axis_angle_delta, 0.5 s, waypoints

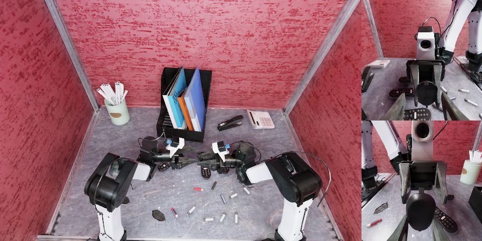R 310 -15 159, 1 100 -1, 100 -1 -2, 32. L 316 17 186, 1 -100 0, -100 -1 1, 53. Camera -111 81 910, 65 -1 -76, -1 -100 1

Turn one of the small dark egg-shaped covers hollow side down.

right position: -3.0 -8.0 -2.0; rotation: -0.37 0.66 -0.65 32.5; gripper: 2.8
left position: 3.0 6.0 -2.0; rotation: 0.32 0.67 0.67 35.2; gripper: 5.4
